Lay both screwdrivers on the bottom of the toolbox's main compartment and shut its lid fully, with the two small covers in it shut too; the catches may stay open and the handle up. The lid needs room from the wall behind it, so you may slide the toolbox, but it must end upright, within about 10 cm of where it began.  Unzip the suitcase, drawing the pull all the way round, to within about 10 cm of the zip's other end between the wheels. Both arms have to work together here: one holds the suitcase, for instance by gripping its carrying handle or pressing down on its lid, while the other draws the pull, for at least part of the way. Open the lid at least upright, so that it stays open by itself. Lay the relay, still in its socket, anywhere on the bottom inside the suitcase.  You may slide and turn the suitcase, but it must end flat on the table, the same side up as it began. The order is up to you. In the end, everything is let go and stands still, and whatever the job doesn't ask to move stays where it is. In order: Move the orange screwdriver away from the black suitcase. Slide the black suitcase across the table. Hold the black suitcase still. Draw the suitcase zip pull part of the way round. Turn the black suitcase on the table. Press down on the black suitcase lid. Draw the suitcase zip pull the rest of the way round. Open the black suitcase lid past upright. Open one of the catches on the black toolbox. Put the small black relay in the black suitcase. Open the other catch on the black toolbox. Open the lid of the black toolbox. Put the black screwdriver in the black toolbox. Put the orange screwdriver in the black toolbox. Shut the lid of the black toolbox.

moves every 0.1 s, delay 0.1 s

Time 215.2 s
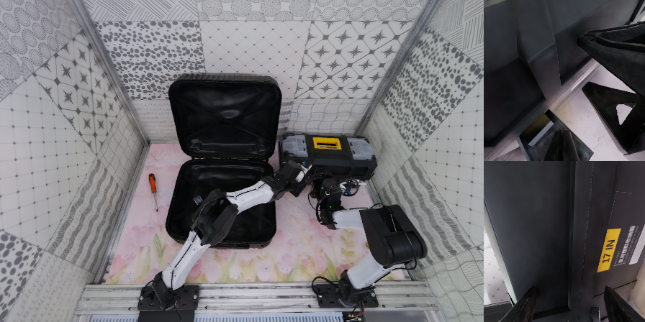C552 R583698384508530595499596470064 L565703378562559552565498424000

R499482514506499502500 L454646403458515540500
R499483514506499502500 L455646403458515540500
R499483514506499502500 L455646403458515540500
R499483514506499502500 L455646403458515540500
R499482514506499502500 L455646403458515540500
R499478515508499502500 L454646403458515540500
R499473516510499503500 L454646403458515540500
R499468517511499503500 L455646403458515540500
R499463519512499503500 L455645403458515540500
R499458520512499503500 L455646403458515540500
R499454521513499503500 L454646403458515540500
R499451521513499503500 L454646403458515540500
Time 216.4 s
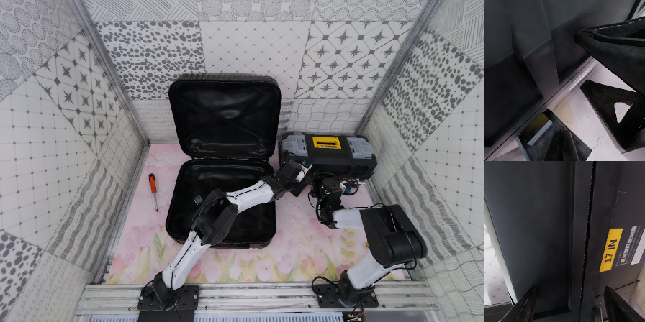C552 R583697386508529595499596471064 L566703378563559551565498424000

R499449519513498503500 L453646403459514540500
R499451518513498502500 L453647404459514541500
R499457516512498501500 L453647404459514541500
R499469514514498500500 L453647404459514541500
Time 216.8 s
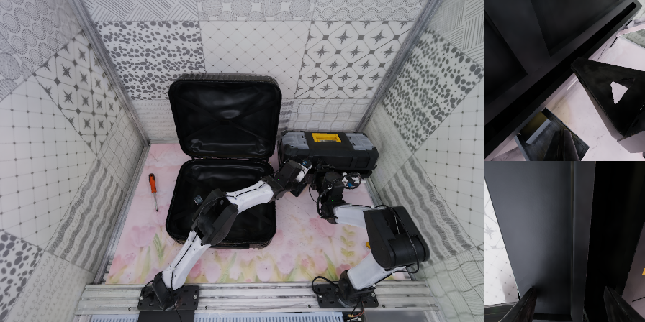C552 R583687390508520598498598480064 L566703378563559551565497424000

R499475512518498499500 L453647404459514541500
R498481512519498499500 L453647404459514541500
R497486510518497498500 L453647404459514541500
R497489505513497499500 L453646404459514540500
